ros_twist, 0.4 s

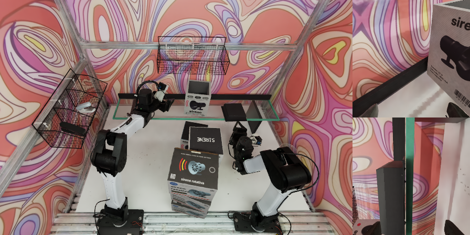R 430 -265 145, 99 -13 -6, -6 -1 -100, 64. L 548 119 248, 79 -56 -23, -59 -81 -6, 69. Camera -155 54 881, 66 2 -75, 3 -100 0

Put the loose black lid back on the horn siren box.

right_twist: {linear: {x: 0.051, y: -0.009, z: -0.002}, angular: {x: 0.01, y: 0.00, z: 0.01}}
right_gripper: {position: 0.053}
left_twist: {linear: {x: 0.000, y: 0.000, z: 0.000}, angular: {x: 0.00, y: 0.00, z: 0.00}}
left_gripper: {position: 0.069}
